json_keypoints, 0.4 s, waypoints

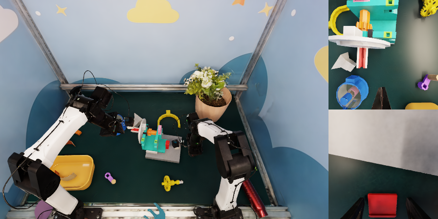R 316 -217 21, 1 6 -100, 100 6 1, 64. L 306 128 221, 10 -44 -89, -99 9 -15, 0. Camera -117 -63 898, 63 0 -77, 0 -100 0
{"right": {"points": [314.9, -224.2, 140.7, 273.9, -219.5, 20.5, 357.2, -214.3, 21.3]}, "left": {"points": [294.3, 180.7, 328.1, 296.1, 128.6, 219.5, 315.8, 126.8, 222.5]}}

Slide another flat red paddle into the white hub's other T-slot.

{"right": {"points": [311.9, -224.1, 135.2, 269.6, -219.1, 15.4, 353.2, -214.7, 15.4]}, "left": {"points": [294.2, 180.9, 328.0, 296.1, 128.6, 219.5, 315.8, 126.8, 222.5]}}
